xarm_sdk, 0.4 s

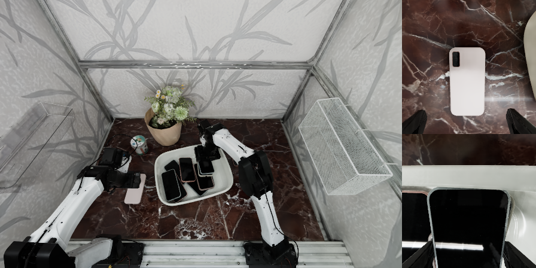R 404 -45 56, 2 20 -98, 19 -96 -19, 72. L 259 295 114, 33 1 -94, -1 -100 -1, 87. Camera -60 -28 847, 62 0 -78, 0 -100 0
right.set_servo_cartesian([403.7, -45.5, 56.5, -168.8, -3.4, 10.7])
right.set_gripper_position(695)
left.set_servo_cartesian([258.6, 294.7, 114.4, -179.4, -19.1, -0.7])
left.set_gripper_position(842)

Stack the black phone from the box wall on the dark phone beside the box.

right.set_servo_cartesian([405.9, -53.0, 109.9, -169.4, -2.8, 6.5])
right.set_gripper_position(546)
left.set_gripper_position(850)
